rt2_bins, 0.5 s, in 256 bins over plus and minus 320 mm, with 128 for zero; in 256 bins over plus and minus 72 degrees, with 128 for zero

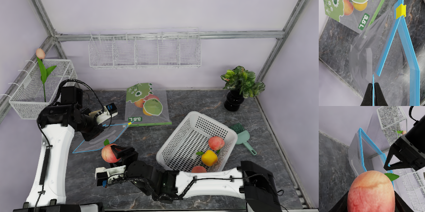R 181 226 248, 64 75 -18, 49 -21 85, 60. L 289 293 264, 43 -18 -88, -80 -53 -28, 1. Camera -113 62 872, 64 -1 -77, -1 -100 0

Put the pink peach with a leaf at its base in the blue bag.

0 128 128 128 128 128 128 121 128 128 128 128 128 128 255
